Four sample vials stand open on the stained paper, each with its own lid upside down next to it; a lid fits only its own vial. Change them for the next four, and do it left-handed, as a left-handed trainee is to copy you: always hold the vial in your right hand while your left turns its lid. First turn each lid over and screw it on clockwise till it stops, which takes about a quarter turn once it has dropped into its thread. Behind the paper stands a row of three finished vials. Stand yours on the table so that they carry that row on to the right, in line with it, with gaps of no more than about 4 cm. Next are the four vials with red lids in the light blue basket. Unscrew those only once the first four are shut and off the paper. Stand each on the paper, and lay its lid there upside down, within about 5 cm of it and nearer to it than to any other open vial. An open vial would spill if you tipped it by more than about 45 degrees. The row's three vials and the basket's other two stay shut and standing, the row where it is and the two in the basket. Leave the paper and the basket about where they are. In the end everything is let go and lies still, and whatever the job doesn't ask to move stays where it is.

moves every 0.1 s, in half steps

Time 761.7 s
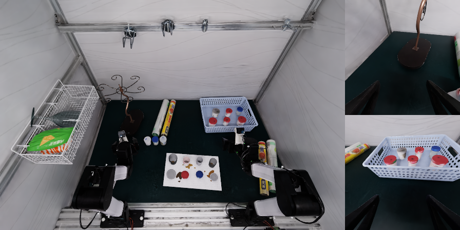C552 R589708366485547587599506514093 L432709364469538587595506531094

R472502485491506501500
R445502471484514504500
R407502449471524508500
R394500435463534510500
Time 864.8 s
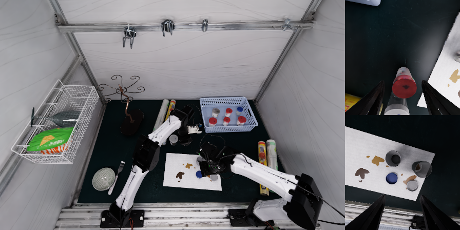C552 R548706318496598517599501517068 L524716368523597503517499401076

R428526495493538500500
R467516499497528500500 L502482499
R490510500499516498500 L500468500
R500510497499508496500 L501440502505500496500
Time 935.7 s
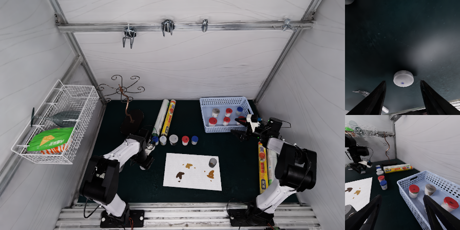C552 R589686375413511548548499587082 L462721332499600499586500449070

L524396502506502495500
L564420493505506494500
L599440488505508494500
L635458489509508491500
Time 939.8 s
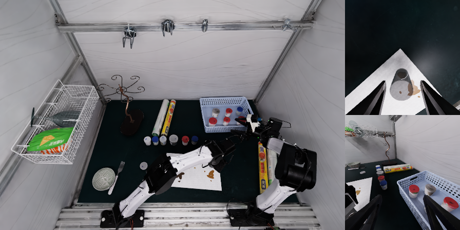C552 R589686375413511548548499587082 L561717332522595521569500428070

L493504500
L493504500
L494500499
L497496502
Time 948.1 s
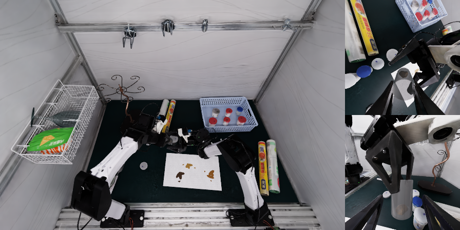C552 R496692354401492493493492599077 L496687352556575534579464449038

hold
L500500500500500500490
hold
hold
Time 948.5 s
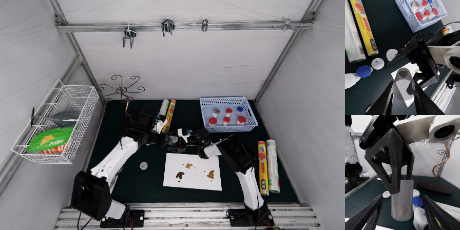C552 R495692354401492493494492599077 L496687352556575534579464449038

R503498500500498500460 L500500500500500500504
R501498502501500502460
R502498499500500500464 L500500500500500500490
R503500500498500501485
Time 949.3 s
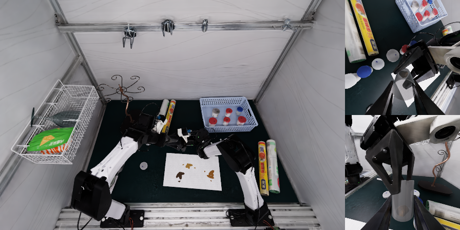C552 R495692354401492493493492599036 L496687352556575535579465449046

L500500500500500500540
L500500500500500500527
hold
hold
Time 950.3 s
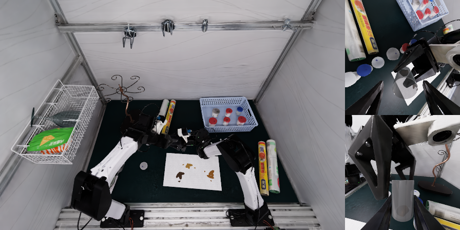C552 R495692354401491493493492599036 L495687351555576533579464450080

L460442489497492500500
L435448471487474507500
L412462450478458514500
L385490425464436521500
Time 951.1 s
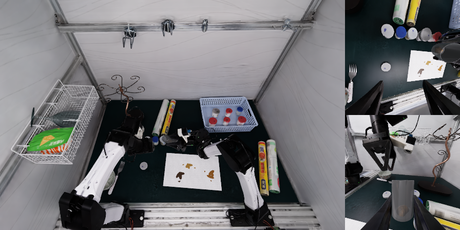C552 R495692354401492493493492599036 L469689336525594524596472508079

L435640458432398539495
L456622477446414534500
L472588485462432530500
L481538494485456521500
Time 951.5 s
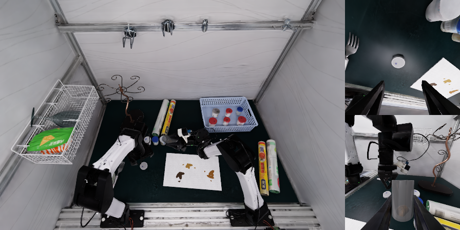C552 R495692354401492492493492599036 L464708333506600500587494549075

L484510499498472514500
L486500498501484512500
L487500495500490510500
L488500494500494510500
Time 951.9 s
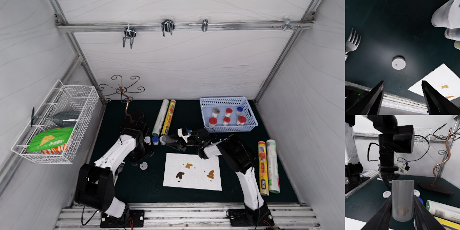C552 R495692354401492492493492599036 L463709333504600501583496555075

L488500494499496508500
L490500493499496508500
L491500491497498507500
L494498492
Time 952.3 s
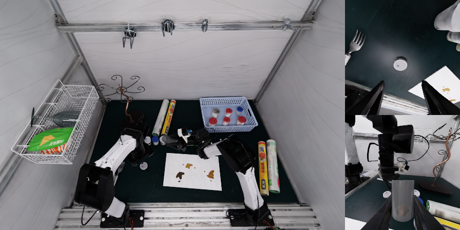C552 R495692354401492492493492599036 L462709333501600501582499557075

L497498492
L499498496
hold
hold
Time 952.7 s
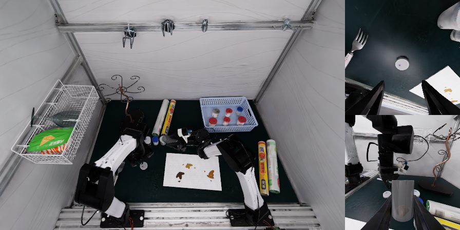C552 R495692354401492492493492599036 L462709332500600500582500557075

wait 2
L500514500
L500530500
L499554498
L498568501
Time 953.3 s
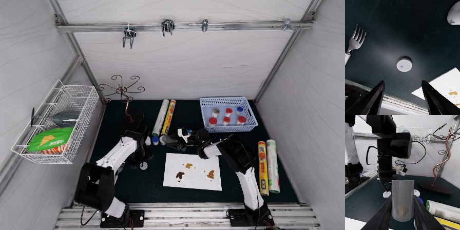C552 R495692354401492492493492599036 L461714330499600498582502557075

L500570507505500496500
L501566514505500496500
L502556520508500497500
L504548522508500497500
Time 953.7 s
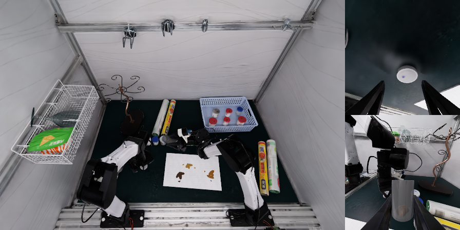C552 R495692354401492492493492599036 L461723329499600498582502557075

L503536518508500497500
L502528516
L502518513
L501514512
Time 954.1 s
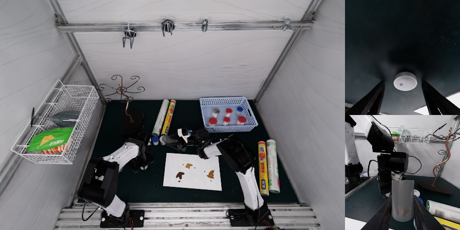C552 R495692354401492492493492599036 L461726330500600501582500557075

L499510508
L499510506
L498510504
L498510504
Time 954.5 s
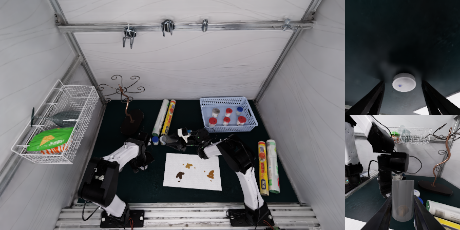C552 R495692354401492492493492599036 L461726331500600501582499557075

L498510504
L498506501
hold
hold
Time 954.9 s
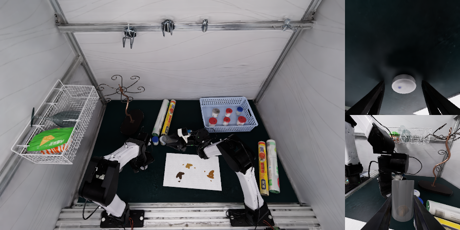C552 R495692354401492492493492599036 L461727331500600501582500557075

L500504500499500498462
L498504501499500498462
L501502502499500498480
L500504500499502498495
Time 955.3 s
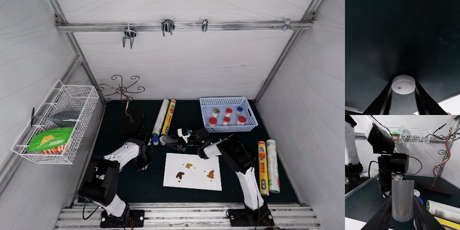C552 R495692354401492492493492599036 L461727331500600501582500557043

L500504500499502498494
L500502500499500498494
L500476500498496497505
L500450500498492494500
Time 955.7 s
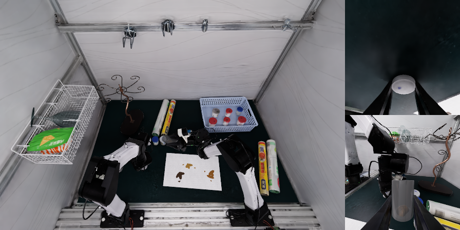C552 R495692354401492492493492599036 L461727331500600500582500557043

L502396499495468476500
L507348503495446459500
L510316500494428447500
L517310486490422441500
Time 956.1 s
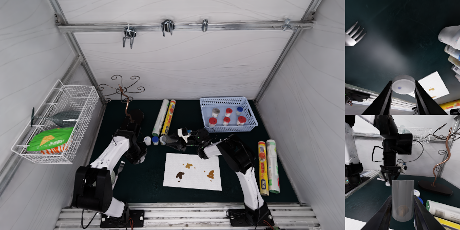C552 R495692354401492492493492599036 L459707335517599504564486575043

L532332477482428444500
L544350476478432445500
L561374493481446452500
L569390507484454460500
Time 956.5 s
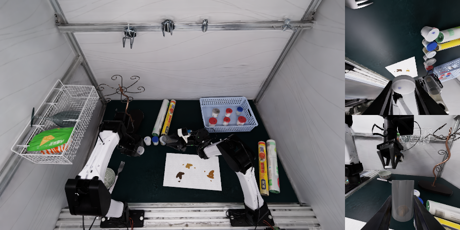C552 R495692354401492492493492599036 L463686337537593509533478592043

L586416527486466471500
L599440542489478478500
L608458551489486485500
L605464557495488489500
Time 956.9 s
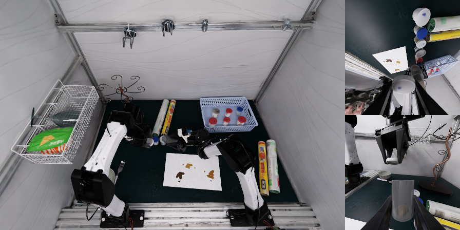C552 R495692354401492492493492599036 L477679344543590508524481595043

L591470555499490491500
L577478546500490493500
L554492530501492494500
L540502518502494496500
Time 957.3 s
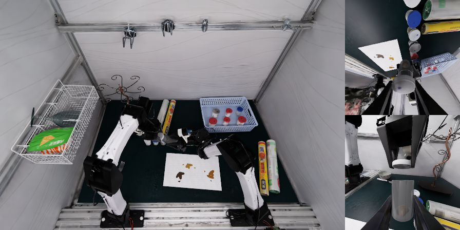C552 R495692354401492492493492599036 L488679351545589507521482596043

L527502510503494498500
L521502505
L514502502
L510498500
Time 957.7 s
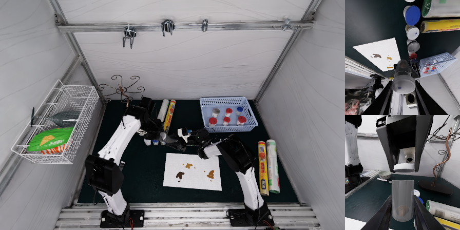C552 R495692354401492492493492599036 L490680353546589509519481596043

L509494499
L508496497
L509496496
L508496494
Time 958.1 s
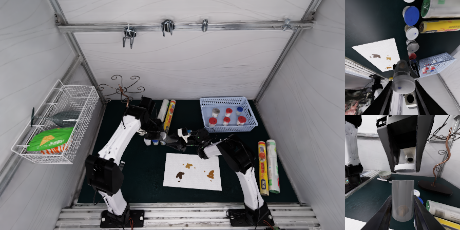C552 R495692354401492492493492599036 L490680353545589509519480596043

L506496495
L505496496
L502496499
L502496499
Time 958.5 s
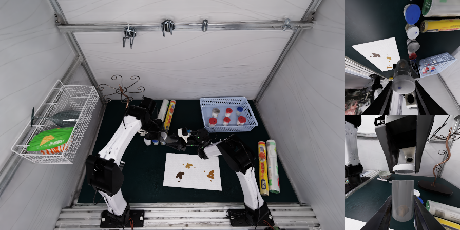C552 R495692354401492492493492599036 L491680352545589509519481596043

L500496500
L499496498
L500498497
L500498497500502497500
L502502496
L505502496
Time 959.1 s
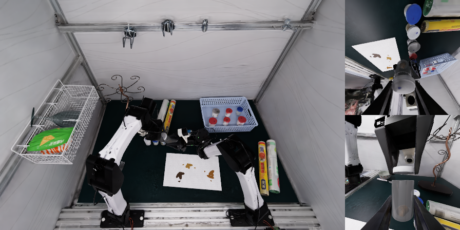C552 R495692354401492492493492599036 L491681352545589508519481596043

L506504498
L508502497
L509502499
L509502499
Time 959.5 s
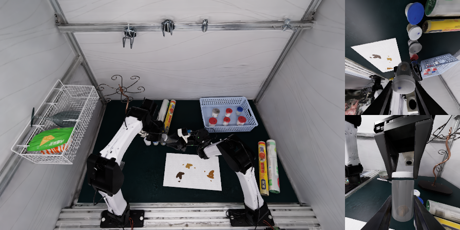C552 R495692354401492492493492599036 L492683352545589508519482596043

L510504500
L510506500
L511510502
R498496501 L508512501
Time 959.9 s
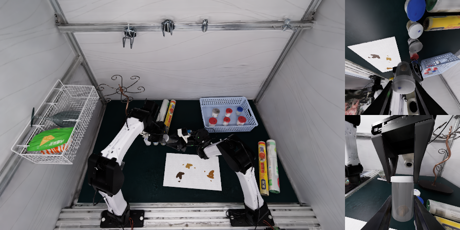C552 R496693354401492493493493600036 L494685352547588508519481596043

L506510501
R498494501 L506510501
R497494500 L504508499
R497494500 L503508498
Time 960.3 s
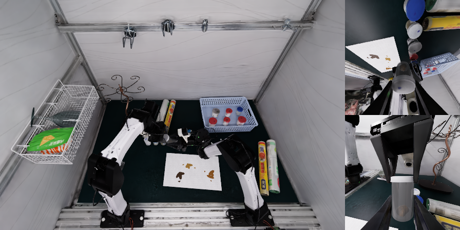C552 R496693354401493493493494600036 L494685353547588509519480596043

R498494501 L504508495
R497494500 L504508495
R498492501 L502508496
R498492501 L502506496
R498492501 L502506496
R498490501 L502506496
R498492501 L502506496
R498492501 L503506498
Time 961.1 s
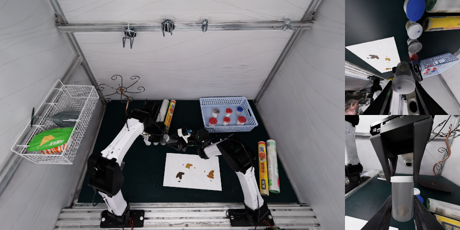C552 R496693354401493493493494600036 L494685352547588509519480596043

R498492501 L502506496
R498492501 L502506496
R498492501 L503506498
R498492501 L503508498514530502500
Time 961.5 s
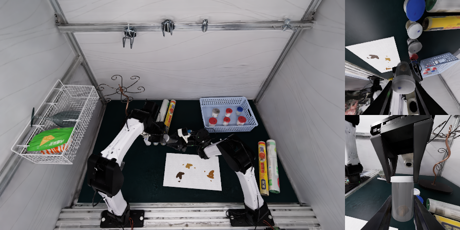C552 R496693354401492493493493600036 L494685352547588509519479596043

R498494501 L503508498529560506500
R498494501 L503510498544584510500
R498494501 L503510498550598511500
R498494501 L503510498555604512500
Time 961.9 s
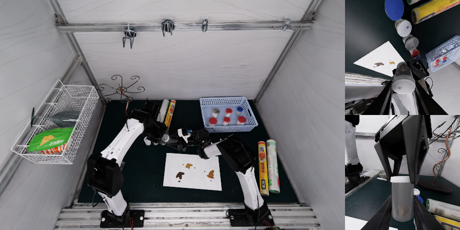C552 R496693354401492493493493600036 L494685352547588510550464579043

R498494501 L503510498557608514500
R500494500 L503510498558610512500
R500496500 L503510498558612512500
R500496500 L503512498558612512500
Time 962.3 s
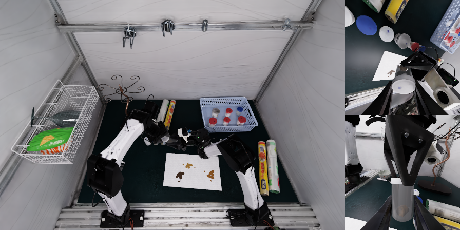C552 R496692354401492493493492599036 L495685352547588510582452533043

L503512498557610514500
L503512498557610514500
L503512498557610514500
L503512498557612514500
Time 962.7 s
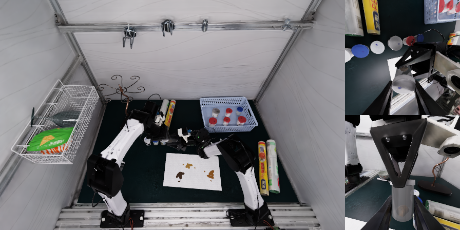C552 R496692354401492492493492599036 L495685352547588510587456477043

L504512499557612514500
L504514499557612514500
L504514499557612514500
L506514498557612514500
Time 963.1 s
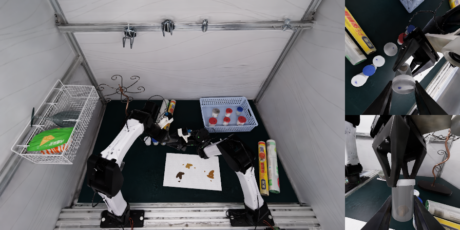C552 R496692354401492493493492599036 L495685352547588510564474428043

L506514498557612514500
L505514496557612514500
L505512496557612514500
L505514496557612514500
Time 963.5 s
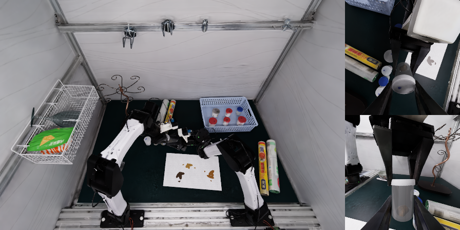C552 R496692354401491493494491599036 L495685352547588511522500402043

L506514498557612514500
L500500500500500500500
R499504491492494499490 L500500500500500500500
R499506491490494497490 L502500499494492499500
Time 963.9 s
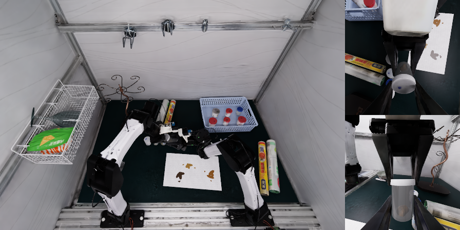C552 R496692354401491494494491599036 L494685352547588511508508401043

R499504496
R499504498
R499504498
R500504500
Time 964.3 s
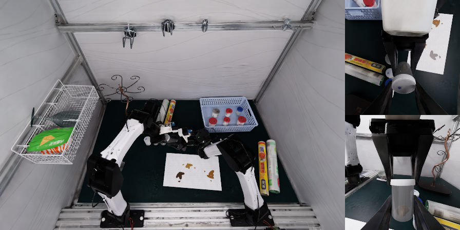C552 R496692354401491493494492599036 L494685352547588511508508401043

L501500504503502500535
L501500504503502500535
R500506503 L501498504503502498521
R505510506 L500496507
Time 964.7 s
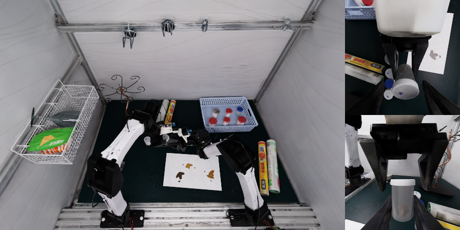C552 R495691353401490492492493599036 L495686352546588511508508401077

R504514509 L499496506
R506512508 L499496506
R505512506 L500494503499496486500
R502512503 L502494499497488472500
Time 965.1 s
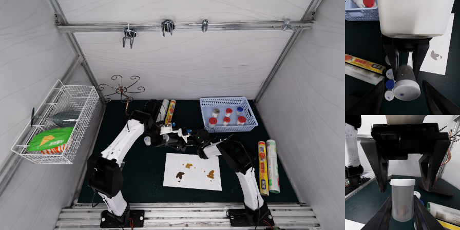C552 R495691353401491492493492599036 L495687352548587511508508401077

R501512502 L500492497495480452500
R501510502 L503478498496472436500
R501508502 L510460503499468427500
R501508502 L516452508503468422500
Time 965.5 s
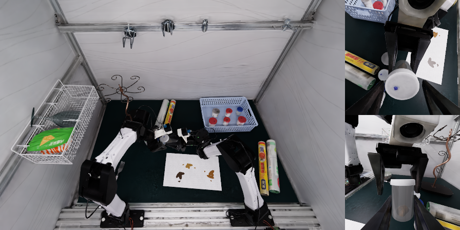C552 R495691353401491492493492599036 L492691350565575515524498403077

R501508502 L521448512504476433500
R501508502 L521450515505482445500
R500506500 L518448519508492463500
R500506500 L514456512507496475500
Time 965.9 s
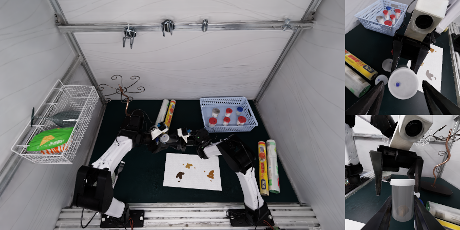C552 R495691353401491492493492599036 L494689351578559522532492406077

R500506500 L509462509507498483500
R500506500 L505468504506498488500
R500506500 L503474500503500490500
R500506500 L500474500504500492500
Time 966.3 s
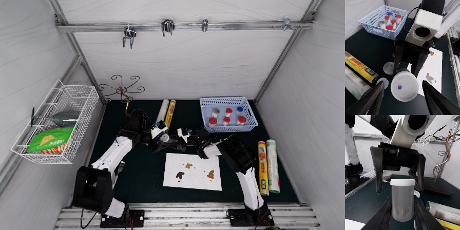C552 R495691353401491492493492599036 L495687351580556523533492406077

R500506500 L500478500503500493500
R500506500 L500484500
R500504500 L501492502
hold
